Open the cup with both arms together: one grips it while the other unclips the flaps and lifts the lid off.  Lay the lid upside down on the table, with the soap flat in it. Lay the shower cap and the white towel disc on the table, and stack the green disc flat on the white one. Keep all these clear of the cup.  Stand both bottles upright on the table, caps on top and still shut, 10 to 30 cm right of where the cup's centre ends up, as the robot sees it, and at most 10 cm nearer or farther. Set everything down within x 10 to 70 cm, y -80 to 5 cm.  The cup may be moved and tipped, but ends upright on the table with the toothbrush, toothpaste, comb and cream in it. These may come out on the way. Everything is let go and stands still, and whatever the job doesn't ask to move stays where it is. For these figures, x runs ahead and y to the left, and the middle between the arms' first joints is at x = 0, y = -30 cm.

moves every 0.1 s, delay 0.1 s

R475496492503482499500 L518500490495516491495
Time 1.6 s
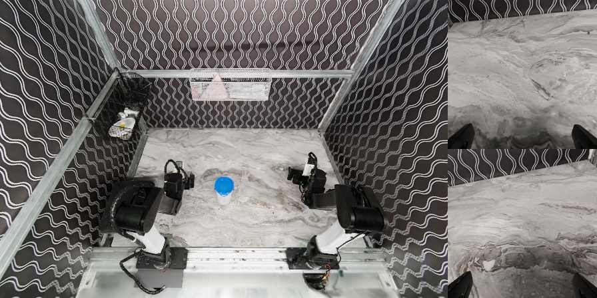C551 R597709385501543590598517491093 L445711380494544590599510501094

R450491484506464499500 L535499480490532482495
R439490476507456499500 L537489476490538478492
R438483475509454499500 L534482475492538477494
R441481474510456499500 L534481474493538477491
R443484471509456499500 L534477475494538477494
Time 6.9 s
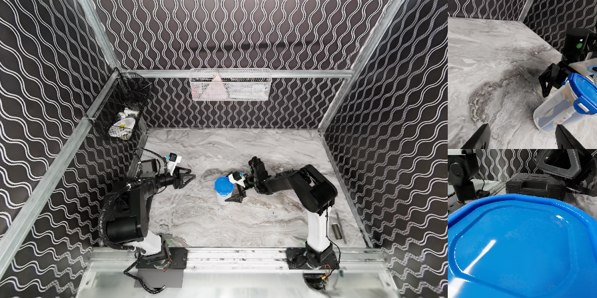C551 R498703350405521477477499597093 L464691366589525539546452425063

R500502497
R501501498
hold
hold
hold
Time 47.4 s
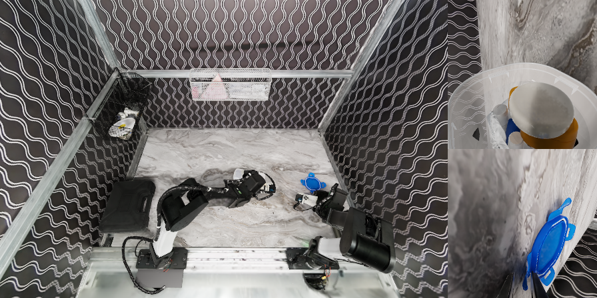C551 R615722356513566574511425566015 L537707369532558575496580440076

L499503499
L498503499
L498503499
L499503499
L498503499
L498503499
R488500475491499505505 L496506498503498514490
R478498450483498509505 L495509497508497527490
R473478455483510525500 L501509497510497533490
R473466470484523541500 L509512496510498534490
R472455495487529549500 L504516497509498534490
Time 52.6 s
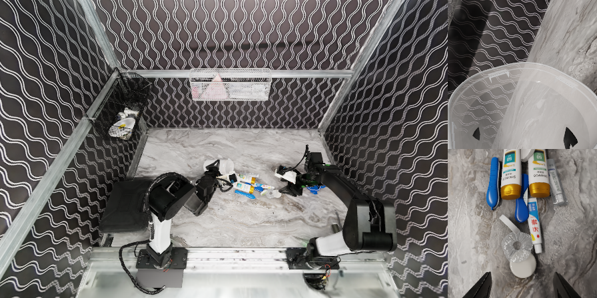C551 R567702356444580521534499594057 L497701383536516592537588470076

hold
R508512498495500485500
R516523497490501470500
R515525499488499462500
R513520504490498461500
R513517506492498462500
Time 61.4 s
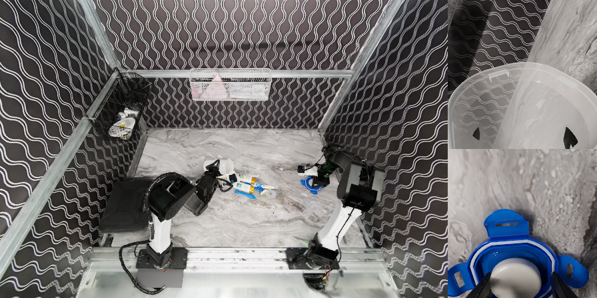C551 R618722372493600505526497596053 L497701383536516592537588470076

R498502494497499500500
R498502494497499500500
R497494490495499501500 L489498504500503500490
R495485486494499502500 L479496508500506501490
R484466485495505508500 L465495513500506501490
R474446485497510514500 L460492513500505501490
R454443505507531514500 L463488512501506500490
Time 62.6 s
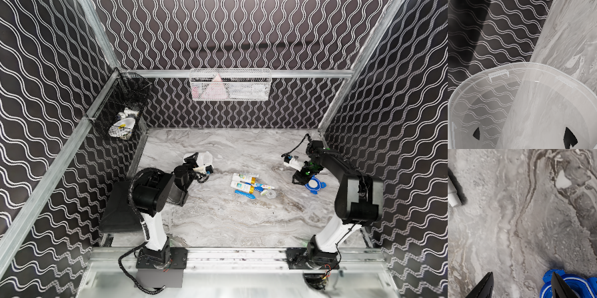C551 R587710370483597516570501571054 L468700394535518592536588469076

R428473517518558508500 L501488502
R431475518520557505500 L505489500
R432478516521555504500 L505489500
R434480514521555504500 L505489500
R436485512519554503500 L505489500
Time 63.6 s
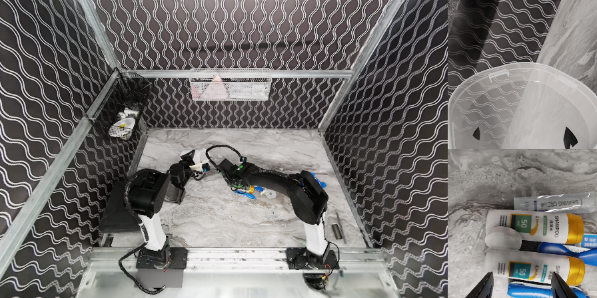C551 R517712367513588545597499474054 L466696395535515592537589472076

R503479509506504499500 L501503499
R508478513506502499500 L501502500
R506478513506502499500
R506478513506502499500
R506478513506502499500
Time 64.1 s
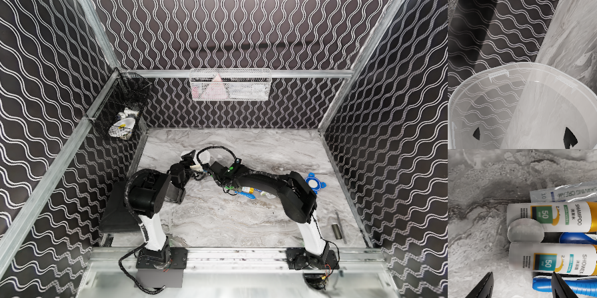C551 R513713366515588546595500469054 L467697395536516592536588471076

R505478513506502499500
R504480511506501500500
R502484507504500500500
R501489503
R500489501
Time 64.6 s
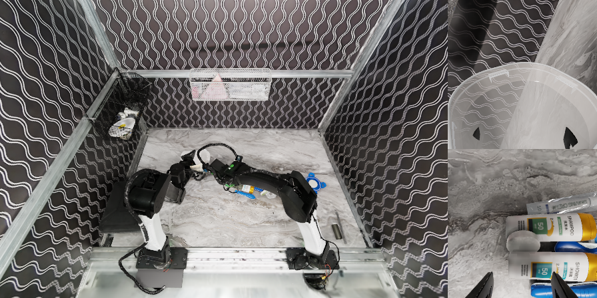C551 R515710369518586549595499467054 L467697395536516592536588471076

R499491501
R499493501
R499497501
hold
R499502500
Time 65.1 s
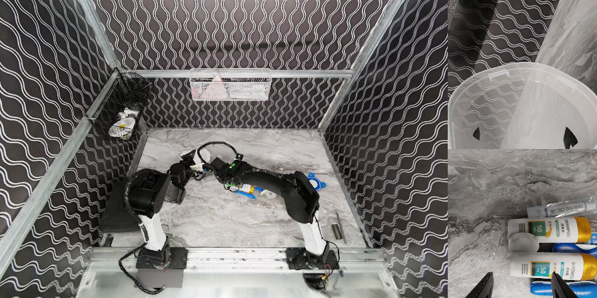C551 R515707370516585550595500468054 L467697395536516592537588471076

R499502499
R499502499
R499502499
R499502499
R499502499
R499502499
R499502499
R497513508501499502500
R495524518503497503500
R499533520502497502500
R505541517
R507542509497499497500
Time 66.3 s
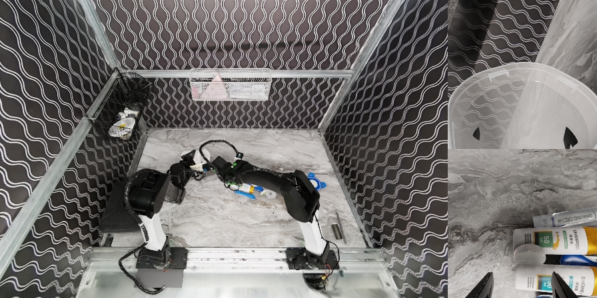C551 R515709374514584553595504469054 L467697395536516592537588471076

R508539503496499496500
R505530500496499497500
R504523498496499498500
R503520498497499499500
R502519497497499499500
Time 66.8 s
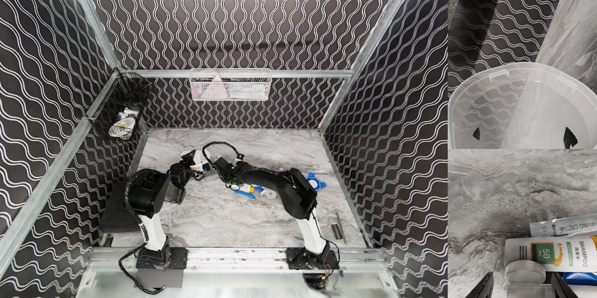C551 R517715377515584553595502469054 L467697395536516592537588471076

R502519496497500498500
R503519496496500498500
R503517496497500498500
R502512497
R501505499
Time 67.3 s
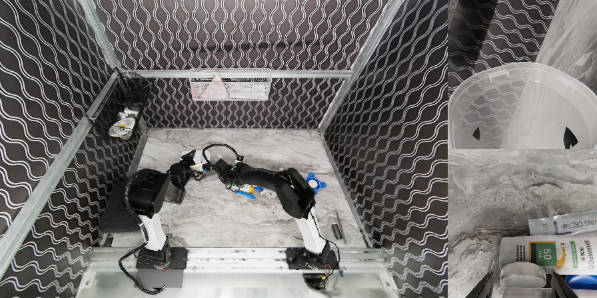C551 R517719376516585551595500469054 L467697395536516592537588471076

hold
hold
hold
hold
R500499501500500500495
R500499501500500500495
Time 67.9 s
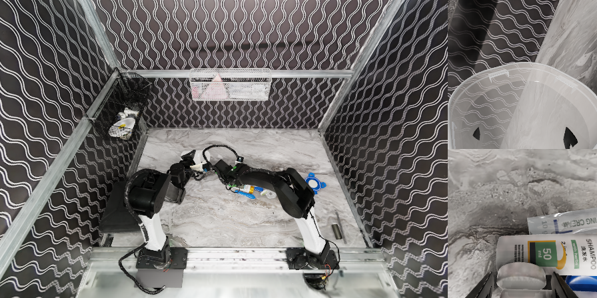C551 R517720376516585550595500469053 L467697395536516592537588471076

R500499500500500500490
R500499500500500500490
R499499500500500500490
R499499500500500500490
R499499500500500500490
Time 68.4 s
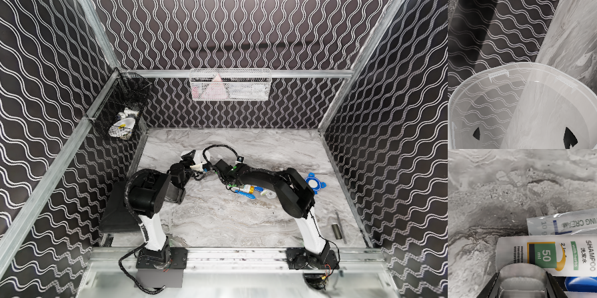C551 R517720376516585550595500469040 L467697395536516592537588471076

R499499500500500500490
R499499500500500500495
R499499500500500500495
R505483492498500498495
R511467483496500496505
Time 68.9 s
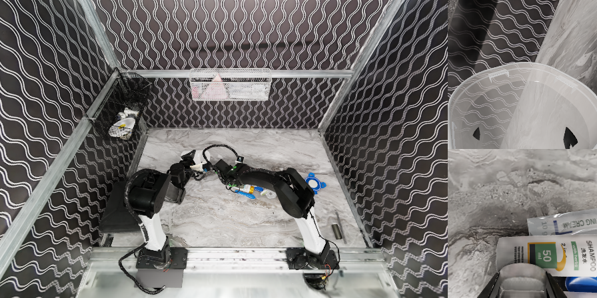C551 R517720376517585550595500469039 L467697395536516592537588471076

R522464483486490499500
R532462485478481505500
R550469492471475507500
R568482494467474506500
R577496489463473503500
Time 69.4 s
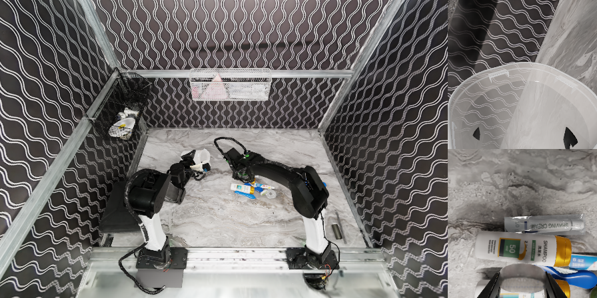C551 R529710375510594533598497481039 L467697395536516592537588471076

R576502481461472503500
R572497481461471504500
R570496484461471505500
R562509489467476504500
R554520491472481503500
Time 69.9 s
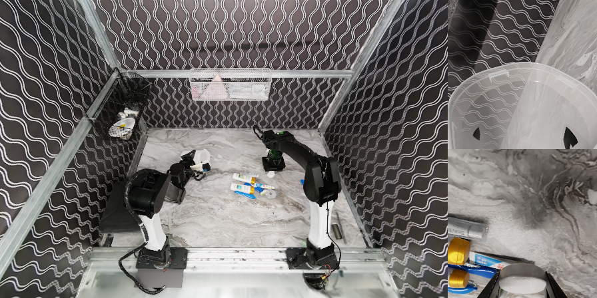C551 R563710379504600493600496505039 L467697395536516592537588471076

R530516491483489502500
R509508494492495502500
R496498493497498502500
R494495494
R494495494
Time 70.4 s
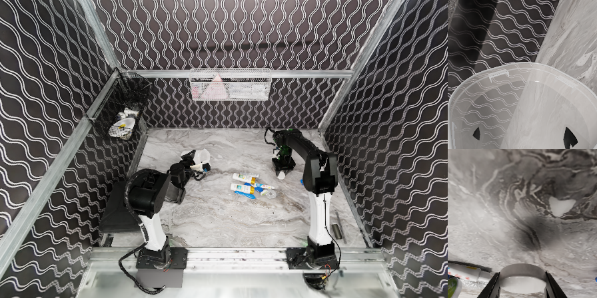C551 R575716380505597478599498512039 L467697395536516592537588471076

R494495494
R494495494
R494495494
R495495495
R496495496
R498495497
R499496499
R500496500
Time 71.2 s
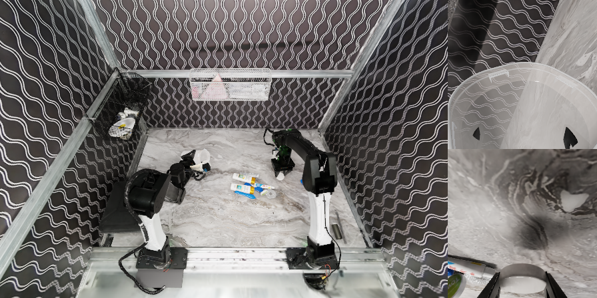C551 R574716378504597476599499513039 L467697395536516592537588471076

R500496501
R500496501
R500496501
R500497501
R500497501
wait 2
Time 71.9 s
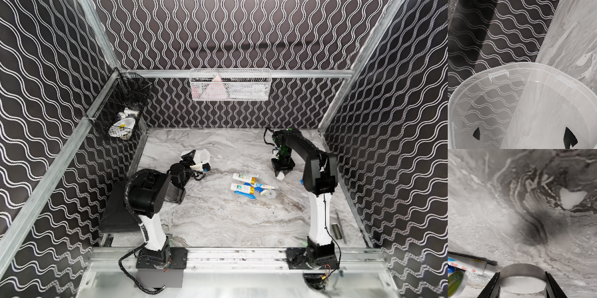C551 R574715378504597476599500513039 L467697395536516592537588471076

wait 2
R499515506503500500500
R498529512505500501500
R500532506502500500500
R501529498498500500500
R502522497497500499500
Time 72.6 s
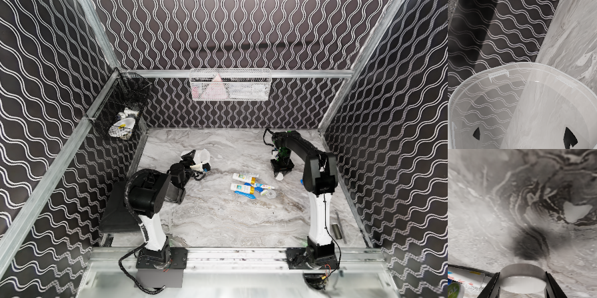C551 R574719379503598479599500513039 L467697395536516592537588471076

R502519496497500499500
R501517497497500499500
R501517497497500499500
R501516497497500499500
R502516497497500499500
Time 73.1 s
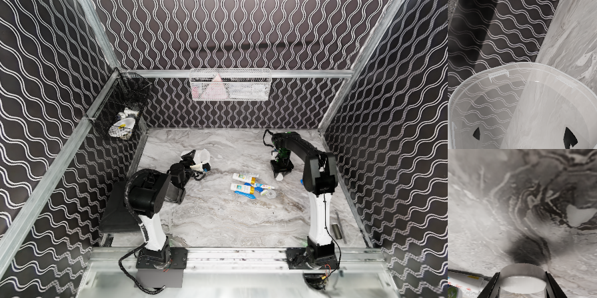C551 R574720379503598479599500514039 L467697395536516592537588471076

R502515497497500499500
R502513497497500499500
R501508498
R501502500
R501502500
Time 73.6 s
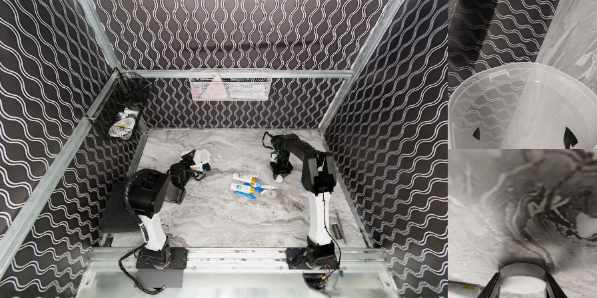C551 R574723378503597477599500514039 L467697395536516592537588471076

R501502500
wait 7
R500502500500500500518
R500501500500500500518
R500499500500500500512
R500500500
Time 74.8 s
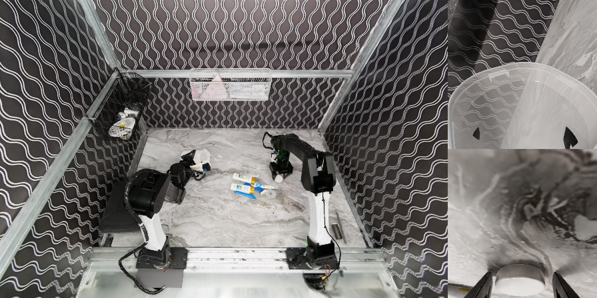C551 R574724378504597476599499514056 L467697395536516592537588471076

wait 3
R499490497499501500496
R499480494498501501500
R495464506519498504500
R492448519540495507500
R485439506554490511500
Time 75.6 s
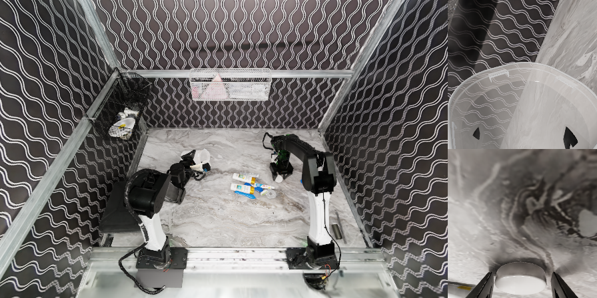C551 R574723376504598479599500515053 L467697395536516592537588471076

R477433501562486515500
R473442487560485515500
R472452479557485516500
R465458485557487518500
R459457493559488521500
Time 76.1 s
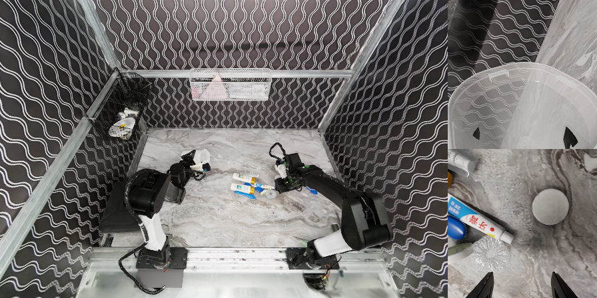C551 R570712358489594533595500530053 L467697395536516592537588471076

R447455508563489526500
R440452516565490531500
R459473511540494521500
R479490504519497510500
R489485506511500507500
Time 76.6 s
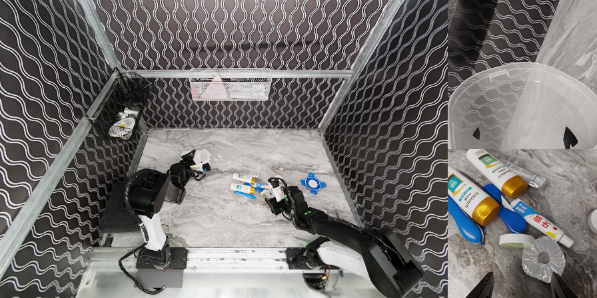C551 R556717349465567565588499548053 L467697395536516592537588471076

R494479511509502506500
R494475512510502507500
R494476512510501506500
R494477511509501506500
R494477510509501506500
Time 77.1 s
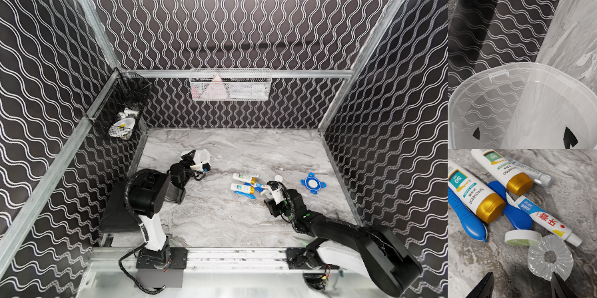C551 R555718348464566566588499548053 L467697395536516592537588471076

R495479509508501505500
R496484507506501504500
R498491504503501502500
R499497502
R499498501
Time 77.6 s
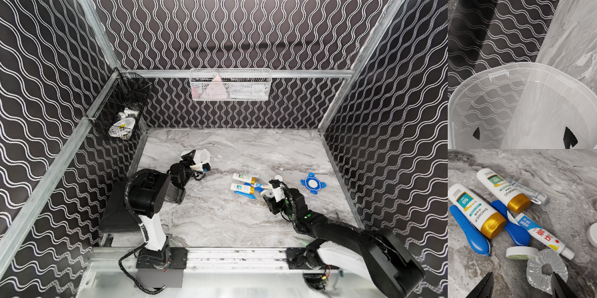C551 R554713350462559571588500547053 L467697395536516592537588471076

R499498501
hold
hold
hold
hold
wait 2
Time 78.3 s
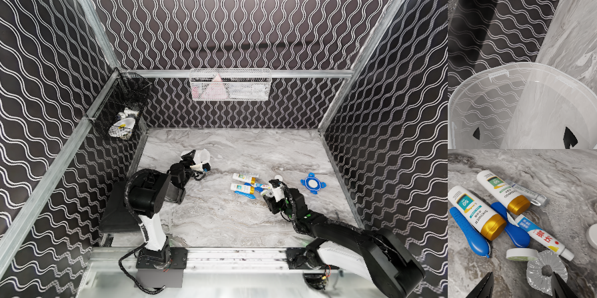C551 R554712351462559571588500547053 L467697395536516592537588471076

hold
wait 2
R493484514515500509500
R484467529531500517500
R486488525525500514500
R491507516515500508500
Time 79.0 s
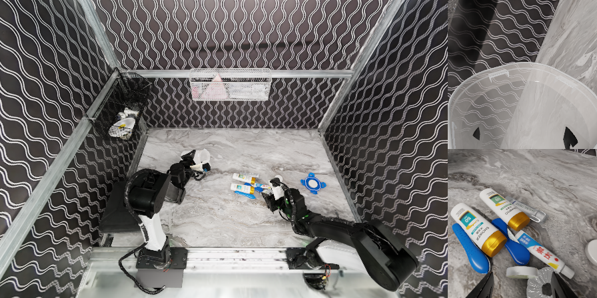C551 R551711355459549577588500547053 L467697395536516592537588471076

R495511509507500504500
R498512505501500500500
R499506502
R500504501
R501502500
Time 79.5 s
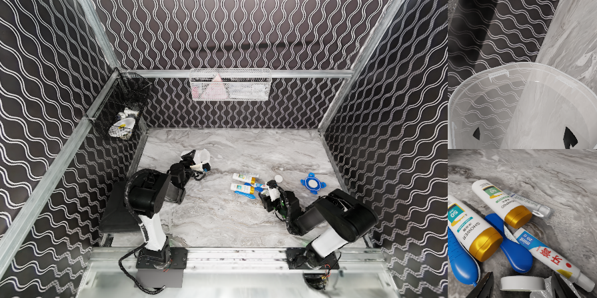C551 R550719358459547578588500547053 L467697395536516592537588471076

R501503498
R501503498
R501504498
R501504498
R501503498
R501501498
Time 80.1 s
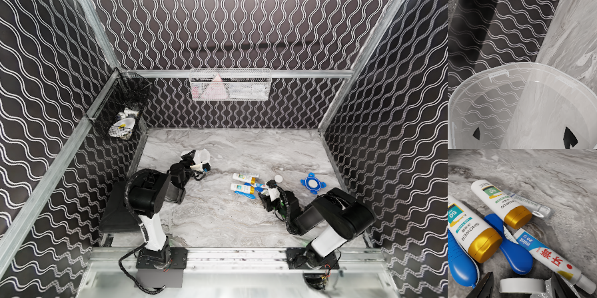C551 R550719358459547578588500547053 L467697395536516592537588471076

R502501498
R502502498
R501502498
hold
hold
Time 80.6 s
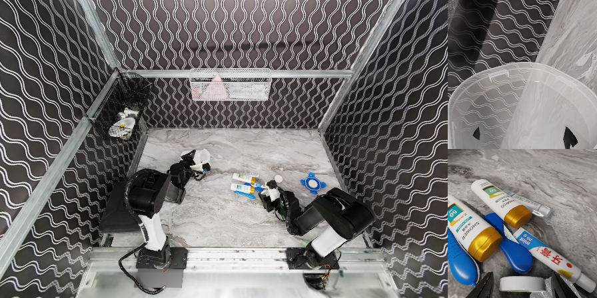C551 R550719358459547578588500547053 L467697395536516592537588471076

hold
R501500499500500500495
R500500500500500500495
R500500500500500500490
R500499501500500501490
R500499501500500501490
R500499501500500500490
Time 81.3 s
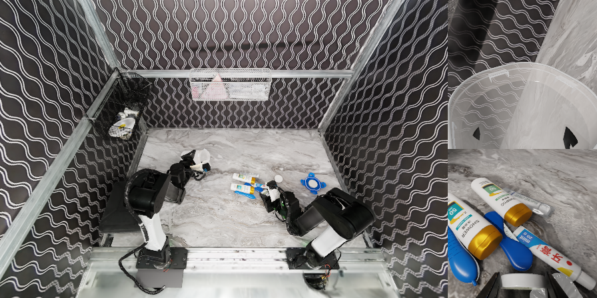C551 R550719357459548578588500547039 L467697395536516592537588471076

R500499501500500500490
R500499501500500500490
R500499501500500500495
R499499500500499500495
R507499487480498490495
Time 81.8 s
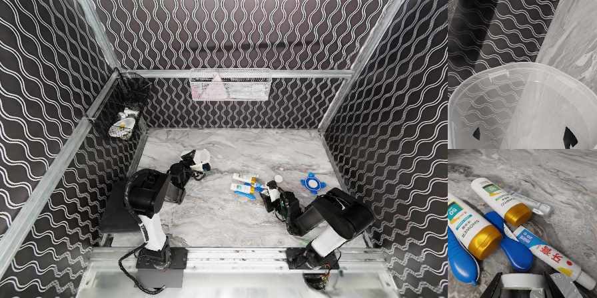C551 R550719357459548578588500547036 L467697395536516592537588471076

R516498474460496479505
R518486485458493475500
R522495491453491469500
R531511490447489463500
R535510492447487462500
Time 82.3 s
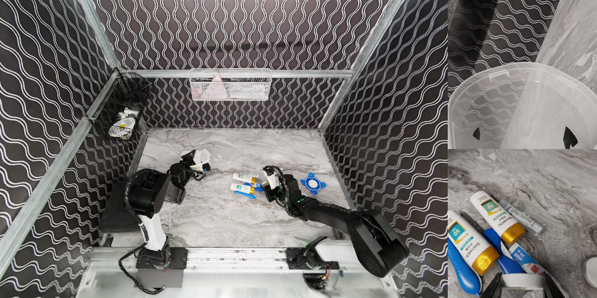C551 R550707363464565567587497549036 L467697395536516592537588471076

R538514491448485462500
R540521485448485462500
R540523478449485464500
R540518479451486465500
R541511484454487466500
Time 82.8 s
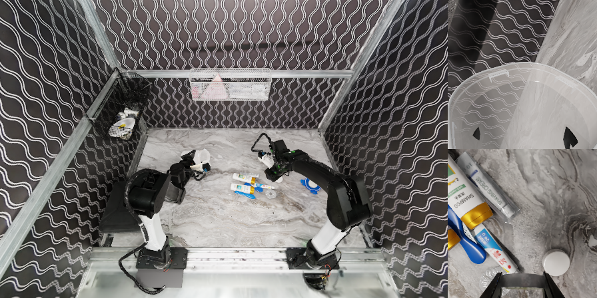C551 R559707374493597523577491563036 L467697395536516592537588471076

R542507487456488467500
R543514494459489469500
R543520501462491471500
R535516492470494479500
R525507479477496486500
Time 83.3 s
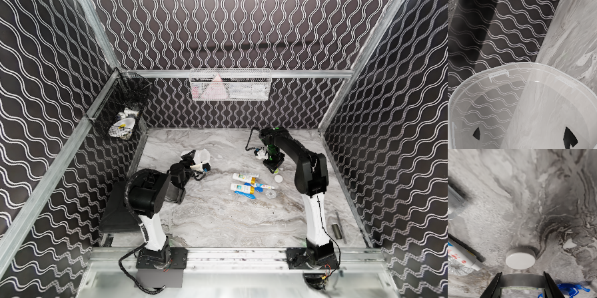C551 R568714386524596488567493574036 L467697395536516592537588471076

R518495469482497492500
R511491476487498495500
R509493481490499496500
R508494484491499496500
R507494485492499496500
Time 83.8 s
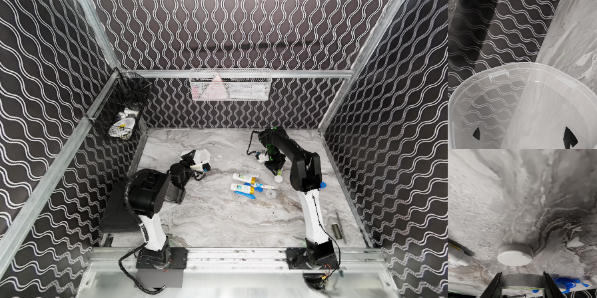C551 R571715383530593478565496576036 L467697395536516592537588471076

R507495486492499496500
R506496487493499497500
R505497489494499498500
R504499489494499498500
R504499490494500498500
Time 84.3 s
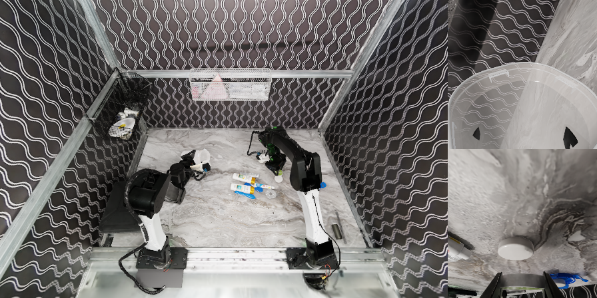C551 R572714382532592477565497576036 L467697395536516592537588471076

R503499490494500498500
R503499490495500499500
R503499489494500499500
R503499488494500498500
R503499488494500498500
R503499488494500498500
R503499489494500498500
R503498489495500499500
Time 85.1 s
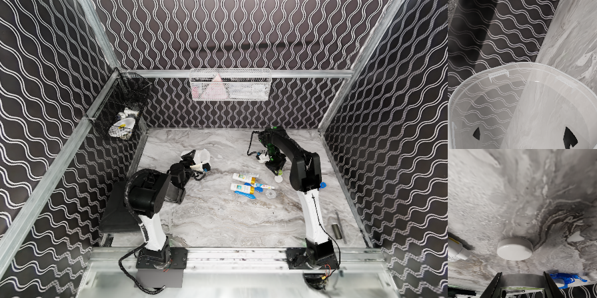C551 R572715382532592477564497577036 L467697395536516592537588471076

R503498489495500499500
R503496489495500499500
R502495491496500499500
R502495492496500499500
R502495492496500499500
R499503498501498503500
R496512505506496506500
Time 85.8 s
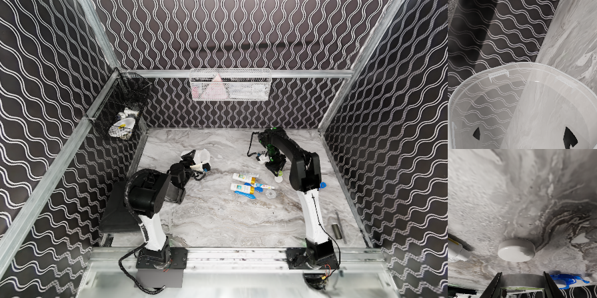C551 R573716381533591475564498577036 L467697395536516592537588471076

R497514504506496506500
R495509515512498507500
R492504526517499508500
R491504529518500507500
R490503532519501507500
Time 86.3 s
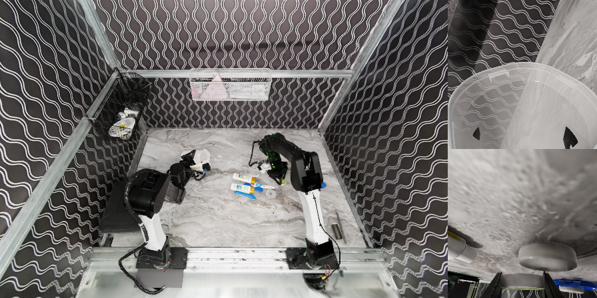C551 R576720371536586463561508579036 L467697395536516592537588471076

R489504534519501507500
R489503535519501507500
R489503535520501507500
R489503535520501507500
R489503535520501507500
R489503534518501507500
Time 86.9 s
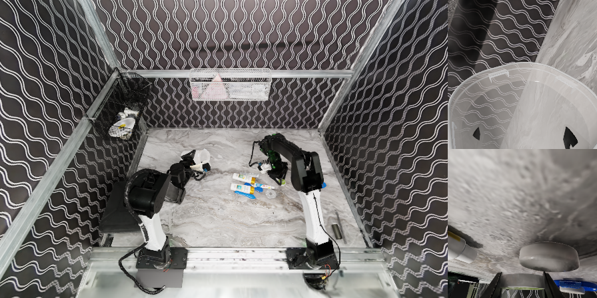C551 R576720371535587464561508579036 L467697395536516592537588471076

R491504530516500506500
R492507526513500505500
R493507522511500504500
R494507518509500503500
R496505514507500502500
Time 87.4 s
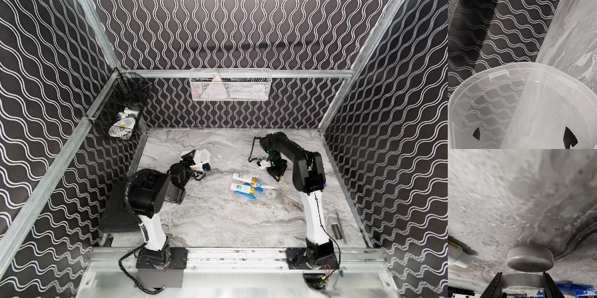C551 R574720376531591473562502579036 L467697395536516592537588471076

R498503509504500501500
R499502505
hold
hold
hold
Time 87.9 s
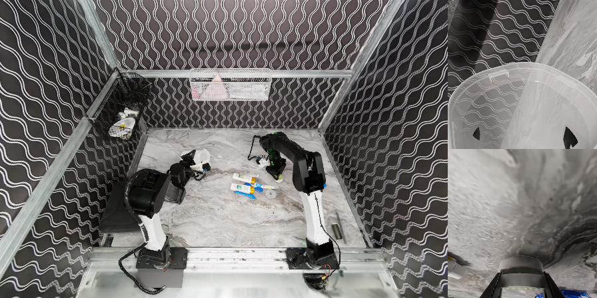C551 R573721379530593477562500579036 L467697395536516592537588471076

hold
R500500500500500500519
R500500500500500500519
R500500500500500500512
hold
hold
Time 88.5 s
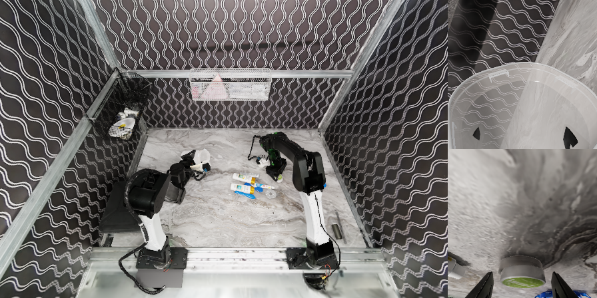C551 R573721379530593477562500579054 L467697395536516592537588471076

hold
R501491497499500499500
R501482495498500499500
R489468503512492516500
R476457512525483534500
R468460504529477545495
R462470504530474549495
R455491498526472548490
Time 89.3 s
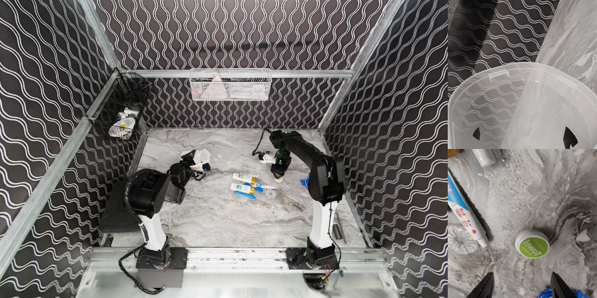C551 R570708377503600497552501585051 L467697395536516592537588471076

R451504494523470548490
R450505491523470548490
R452497490525471549490
R468495495518482532490
R484497498509492516491
